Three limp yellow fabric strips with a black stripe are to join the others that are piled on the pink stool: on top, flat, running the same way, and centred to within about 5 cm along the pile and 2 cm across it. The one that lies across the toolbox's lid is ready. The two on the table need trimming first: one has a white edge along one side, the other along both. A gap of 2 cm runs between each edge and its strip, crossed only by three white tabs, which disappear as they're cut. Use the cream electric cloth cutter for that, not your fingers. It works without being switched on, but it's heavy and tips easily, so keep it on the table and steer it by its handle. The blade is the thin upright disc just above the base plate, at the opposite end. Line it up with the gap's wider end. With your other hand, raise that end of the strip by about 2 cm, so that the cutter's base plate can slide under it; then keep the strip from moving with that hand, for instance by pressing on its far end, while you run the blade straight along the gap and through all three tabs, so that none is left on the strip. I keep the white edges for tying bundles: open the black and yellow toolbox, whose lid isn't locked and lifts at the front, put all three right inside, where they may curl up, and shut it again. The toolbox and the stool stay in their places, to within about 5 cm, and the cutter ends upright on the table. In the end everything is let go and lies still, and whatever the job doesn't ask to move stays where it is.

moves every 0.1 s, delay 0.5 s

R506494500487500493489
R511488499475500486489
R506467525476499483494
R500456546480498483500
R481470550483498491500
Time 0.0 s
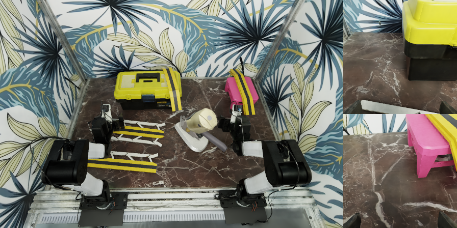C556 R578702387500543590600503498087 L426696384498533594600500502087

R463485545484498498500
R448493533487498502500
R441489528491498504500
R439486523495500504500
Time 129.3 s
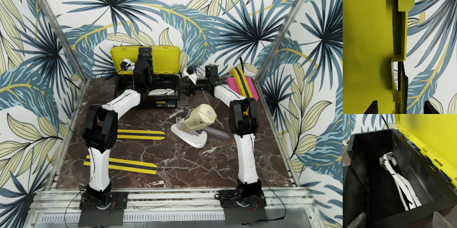C556 R512687427407529523525503597076 L470646441497496600503400496050

R502513500497502497500 L498492502
R501513500497502497500 L498492502
R501513500497502497500 L498492502
R501513500497502497500 L497493501
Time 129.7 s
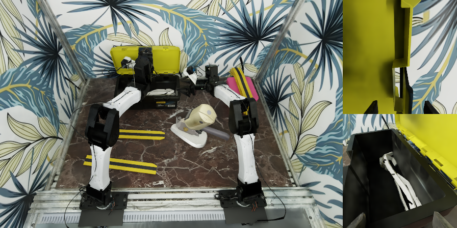C556 R512687427407529523525503597076 L471647444497498600503400498050

R501513500497502497500 L498495501
R502513500497502497500 L499498500
R502513500497502497500 L500498500
R501513500497502497500
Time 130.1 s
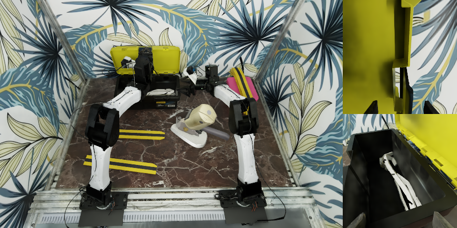C556 R512687427407529523525503597076 L471646444497498600502400498050

R501513500497502497500
R502513500497502497500 L500502502498500500460
R501513500497502497500 L501505503495500500460
R501513500497502497500 L500502503497500500468
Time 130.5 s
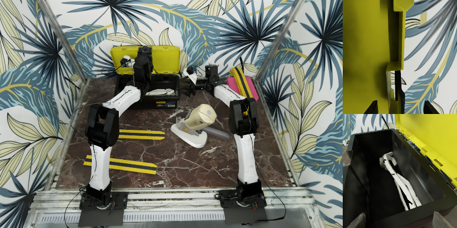C556 R512687427407529523525503597076 L470645444497497600502400497050

R501513500497502497500 L500500501499500500490
R502513500497502497500 L499494500503500501500
R501513500497502497500 L498488499505499501500
R501513500497502497500 L497482491512499500500
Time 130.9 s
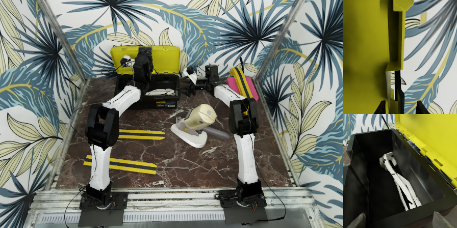C556 R512687427407529523525503597076 L470645445497498600501400498011

R502513500497502497500 L496476483519498499497
R501513500497502497500 L496476470527498499497
R501513500497502497500 L495476459531498499497
R501513499497502497500 L495482454531499499497
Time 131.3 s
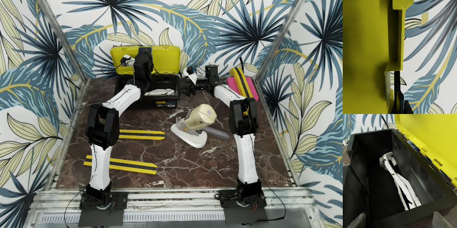C556 R512687427407530523525503597076 L470645445497499600501400499005

R501513499497502497500 L495487453531499499497
R502513499497502497500 L496493459526499500497
R502513499497502497500 L497498465522499500497
R503513499497502497500 L497500474517499500497
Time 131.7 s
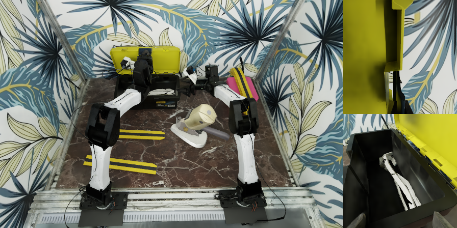C556 R512687427407530523525503597076 L470646441498483599502401483004

R503513499497502497500 L498502479512499500497
R503513499497502497500 L499504486507499500497
R503513499497502497500 L499507490503499500497
R503513499497502497500 L498505493
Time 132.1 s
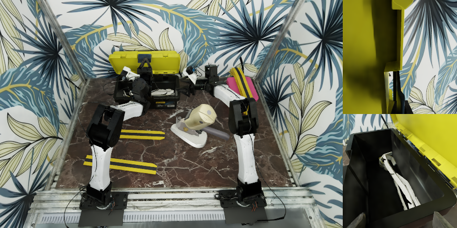C556 R512687427407530523525503597076 L470649431498463593502407463004

R503513499497501497500 L498505494
R503513499497501497500 L498505494
R503513500497502497500 L498505494
R503513499497502497500 L498505495
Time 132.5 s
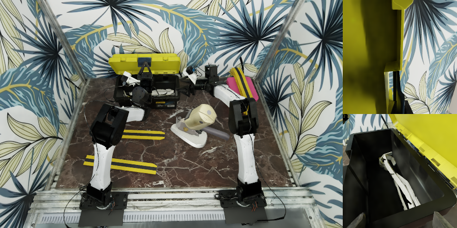C556 R512687427407530523525503597076 L470650428498456590503410456004

R503513499497502497500 L498505495
R503513499497502497500 L499504496
R503513500497501497500 L499504497
R503513500497501497500 L499503499
R503513500497502497500 L500503500
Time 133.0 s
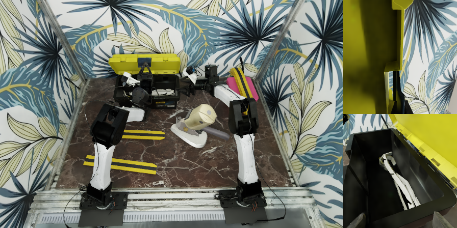C556 R512687427407530523525503597076 L470650428498455589503411455004

R504513500497502498500 L500502500
R504513500497502498500 L500502501
R504513500497502498500 L500502501
R504513500497502497500 L500502501
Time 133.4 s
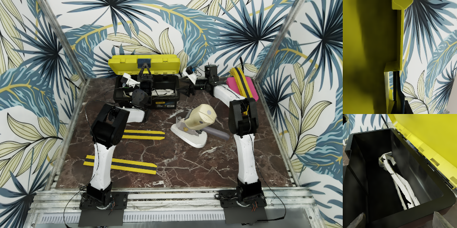C556 R512687427408530523525503597076 L470651427498454589503411454004

R503513500497501497500 L500502501
R504513500497502497500 L500502501
R504513500497502498500 L500502501
R504513500497501497500 L500502501
R504513500497501497500 L501502501
R504513500497502497500
R504513500497502498500
R504513500497502498500 L500502501
R504513500497501497500 L500502501
R504513500497501497500
R503513500497502497500
R503500499498500498500 L500508504496500500540
R502488497499499499500 L500515507493499500540
R502482496 L500522510484500500540
R503477496502497500500 L502521510478501500528
R511474493504497501500 L503520509473502500522
R520471490505496502500 L502520508470502501508
R529471487505497502500 L502519507470503501500
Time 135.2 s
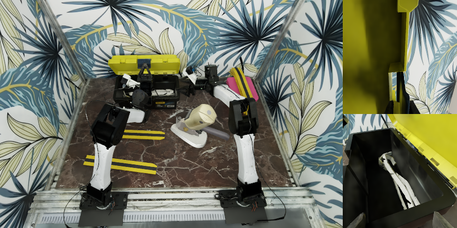C556 R512687427408531523526504597076 L469655428495460591504409460042

R539470487505498503500 L502521508470503501500
R530470492506499503500 L501517506475502501500
R516469497507499504500 L500514502480502500500
R503467498507497505500 L500511489490502500500
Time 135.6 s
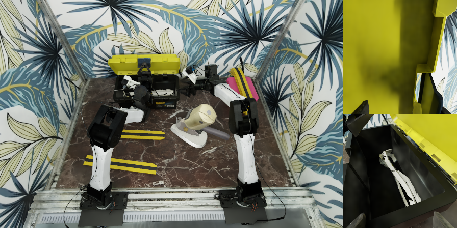C556 R513687426409534522526505597076 L469658429494479597502402479071

R496467496507496505500 L500508479499502500500
R495466496508496505500 L499518472499501499500
R495466496508496505500 L499526470497501499500
R495466496508496505500 L499530470494501500500
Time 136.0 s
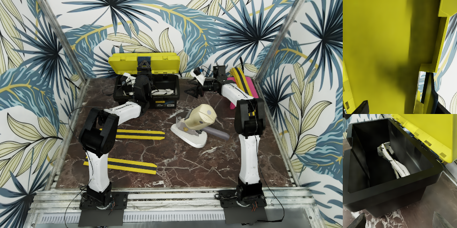C556 R525688425411537526530507595076 L469657430494498600500400498071

R495464497508496505500 L498534469491501500500
R496466497508496504500 L499530471492501500500
R496475498506497504500 L499522473495501499500
R497487500503498502500 L500512479
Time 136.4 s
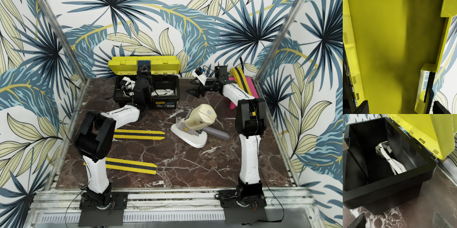C556 R525689425411537526530507595076 L470661421494501600499400501071

R498496501 L501504484504502498500
R501506500497500499500 L502501491508503497500
R503513498494501497500 L503499496511503496500
R510492488491504493500 L504500501512503496500
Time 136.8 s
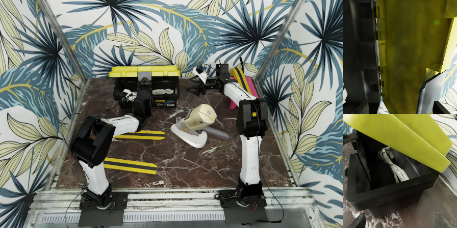C556 R524681424409532525527502596076 L470674410494512599501401512071

R518470478488507490500 L506503503512503497500
R516448464489511486500 L505502503512502496500
R511433453492513483500 L504499502512501496500
R499442441494512481500 L503494492511501496500
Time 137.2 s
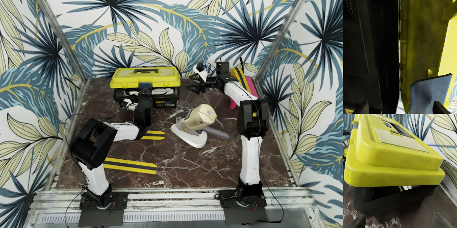C556 R524679424408531525526501596076 L469682404494515599502401515071

R486463433492511480500 L503491482510501496500
R470493435491507482500 L504496471505502501500
R462516440490504483500 L504502465500502506500
R453533452491501485500 L485488467496501517500
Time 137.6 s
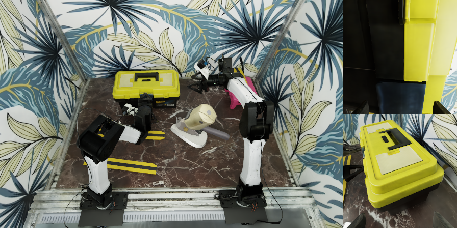C556 R527664415413540528533506594076 L469691404493513599503401513071

R447538460493499488500 L465472470494500526500
R443542465495499490500 L445463489490498533500
R442542469498499493500 L433468505486498538500
R442542472500501496500 L427482511479498540500
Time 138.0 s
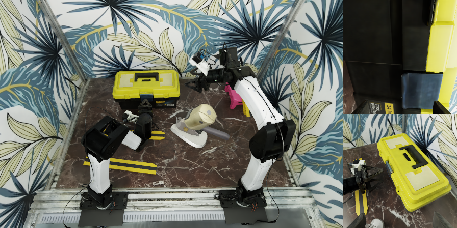C556 R516644391418549530534498594076 L469699394492516598507402517071

R442542474501502498500 L429490508474501539500
R443545476501504499500 L433489499471506534500
R443548477501505500500 L434486492470510530500
R444557477500505499500 L437484480469513525500
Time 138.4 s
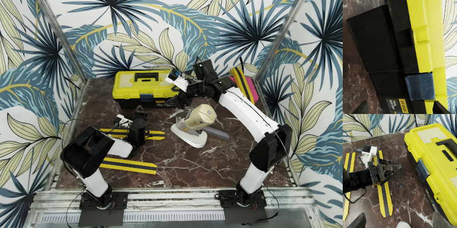C556 R495655373421559518524502597076 L453690386482523596531409527071

R444566475500505498500 L441484473469516521500
R450564477500505497500 L447482463469519517500
R455558479501505498500 L451479457470520514500
R460552482503505499500 L454473453472520512500
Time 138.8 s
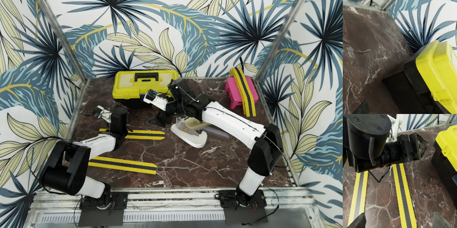C556 R478663359420559513518502598076 L429689385466539586553433552071

R462551482503505500500 L455468452475519511500
R464556481503504499500 L459467462480516510500
R466560480503504498500 L463466472484513509500
R475562484503503498500 L473470486490510507500
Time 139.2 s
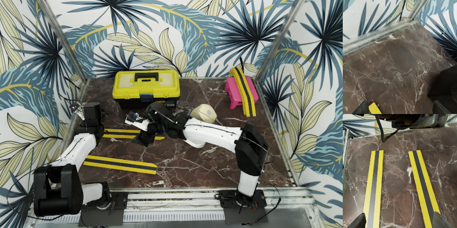C556 R461679344421560509514504599076 L405685374459559570566465567071

R482560489503503498500 L477473495495508506500
R490554496503503498500 L483477502500505504500
R494549499503503498500 L485476506504503504500
R499545502503503497500 L490475511507503504500
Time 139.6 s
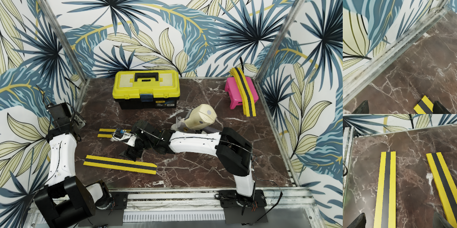C556 R447693331420559508511503599076 L385676355457574552572493569071

R502544503502503497500 L493476513509503503500
R504542504502503496500 L494477514509503503500
R506541505501503496500 L495478514509503503500
R508540505501503494500 L495478514509503503500
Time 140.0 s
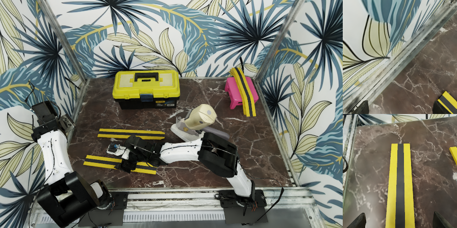C556 R441706325420559506509502600076 L379674350456578545573502568071

R510539504501503493500 L495478514509503503500
R510534505501503493500 L495479513508503503500
R510531505501504494500 L496484510506502502500
R509529505501504494500 L498491507504501501500
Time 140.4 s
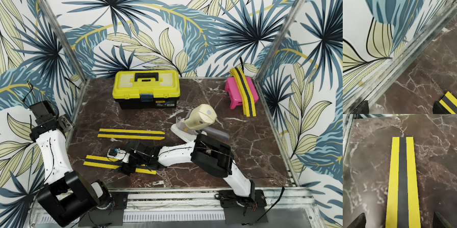C556 R440712324419559506508502600076 L379673350455577545573503568071

R509528505501504494500 L499498503
R509528505501503494500
R509528505501503495500
R509525504501503495500 L500502499
